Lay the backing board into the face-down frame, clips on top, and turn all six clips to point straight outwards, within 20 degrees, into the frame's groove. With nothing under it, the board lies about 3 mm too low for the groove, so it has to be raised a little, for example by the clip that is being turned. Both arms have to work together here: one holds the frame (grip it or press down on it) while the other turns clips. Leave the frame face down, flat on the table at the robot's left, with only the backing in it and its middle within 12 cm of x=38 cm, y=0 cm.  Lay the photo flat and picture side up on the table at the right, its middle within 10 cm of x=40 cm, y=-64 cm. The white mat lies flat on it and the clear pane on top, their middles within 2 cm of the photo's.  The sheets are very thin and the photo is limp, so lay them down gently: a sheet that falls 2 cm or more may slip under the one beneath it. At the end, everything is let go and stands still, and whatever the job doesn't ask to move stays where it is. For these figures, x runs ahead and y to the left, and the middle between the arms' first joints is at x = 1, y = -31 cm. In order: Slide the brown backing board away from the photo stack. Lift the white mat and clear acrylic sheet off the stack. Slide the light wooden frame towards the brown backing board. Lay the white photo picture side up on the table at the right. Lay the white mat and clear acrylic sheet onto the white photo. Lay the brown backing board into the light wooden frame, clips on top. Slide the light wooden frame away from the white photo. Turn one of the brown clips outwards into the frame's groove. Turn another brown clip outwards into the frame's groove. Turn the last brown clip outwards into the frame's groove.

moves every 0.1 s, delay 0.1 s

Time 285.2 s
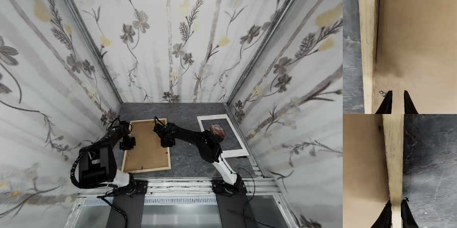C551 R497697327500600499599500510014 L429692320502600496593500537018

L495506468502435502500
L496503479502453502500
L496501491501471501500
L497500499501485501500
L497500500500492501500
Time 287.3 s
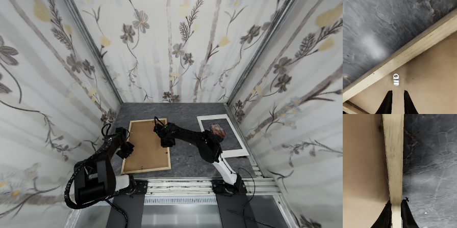C551 R497697327500600499599500510014 L427693310501600498552502586017

L490502505
L491503507
L491502509
L491501510
L493502511
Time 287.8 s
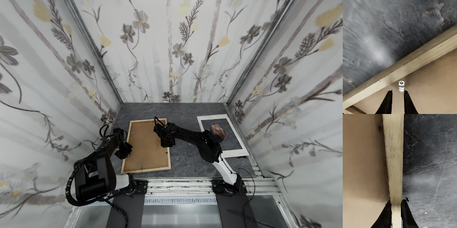C551 R497697327500600499599500510014 L424694310501600496551502586017

L495503511
L497505510
L497506508
L498505506
L499504504
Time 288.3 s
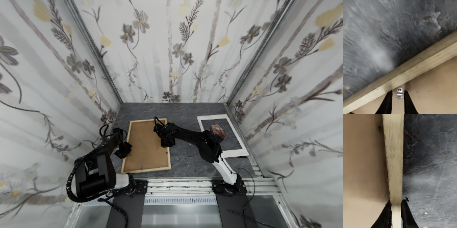C551 R497697327500600499599500510014 L423696311501600498551501586017

L499504503
L499504503
L499504503
L499504503
L499503503
L498501503
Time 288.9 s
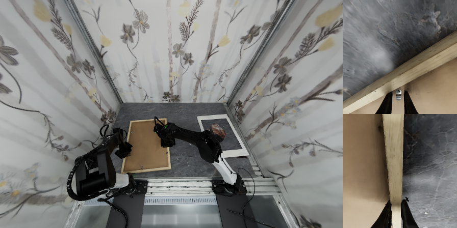C551 R497697327500600499599500510014 L423696312502600498551501586017

L498500502
L498500502
L497500502
L498500502
L498500502
L497500502
L497500502
L497500502
L497499502
L497500502
L497501502
L497501502
L497501502
L497501501501500501483
L497501501501500501483
L499501501501499500493
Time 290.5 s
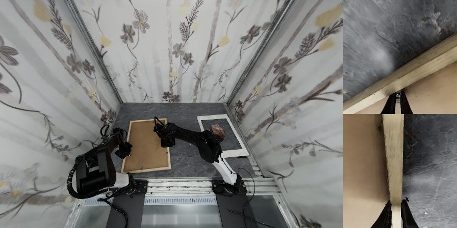C551 R497697327500600499599500510014 L423697312501600497552502585008

L500501501501499500493
L500501501501499500493
hold
hold
hold
hold
L500500500500500500493
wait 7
L502497499500508500493
L504495498500516500493
L504495498500523500493
L504495498500526500493
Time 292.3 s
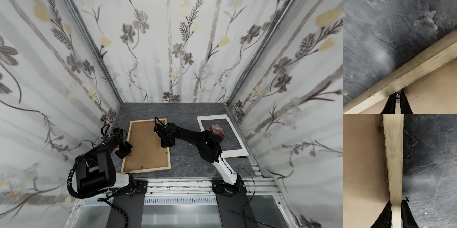C551 R497697327500600499599500510014 L423697312501600497558502581008

L503495498500528500493
L503495497500530500493
L503495498500531500493
L503495497500531500493
L503495497500531499493
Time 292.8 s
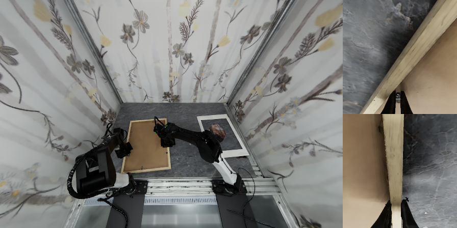C551 R497697327500600499599500510014 L423697312500600497581501559008

L502495497500530499493
L502495497500530499493
L502495497500530499493
L502495497500530499493
L502495497500530500493
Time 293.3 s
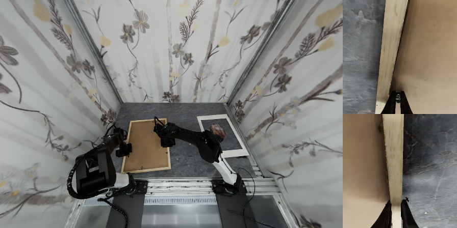C551 R497697327500600499599500510014 L423697312500600497596501527008

L502495497500530500493
L501495497500530500493
L501495497500530499493
L501495498500530500493
L501495498500530500493
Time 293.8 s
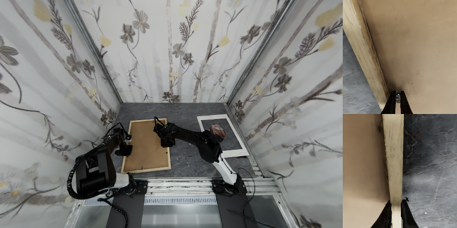C551 R497697327500600499599500510014 L423697312500600497600500493008

L501495498500530500493
L501495498500530500493
L500495498500530500493
L501495498500522500493
L501495498500514500493
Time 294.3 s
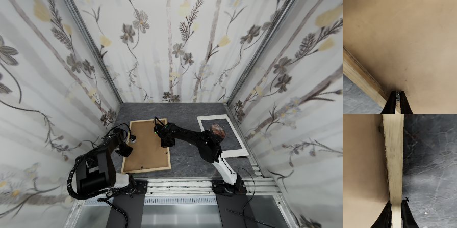C551 R497697327500600499599500510014 L423697312500600498591499460008

L501495498500507500493
L501495498500504500493
L501495498
L501495498
L501495498
